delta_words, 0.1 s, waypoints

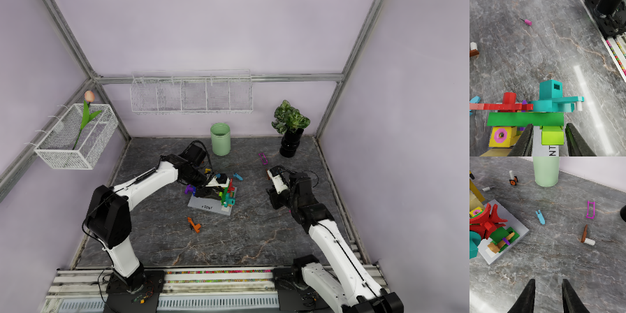R 146 694 402, -38 61 69, 87 -1 49, 30. L -60 724 396, 69 71 -15, -23 2 -97, 31. Camera 878, 0 77 63, 100 0 0

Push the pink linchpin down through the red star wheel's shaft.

R right 20 down 15 tipaway 3 cw 22 open 1 L left 25 up 25 tipaway 0 open 1
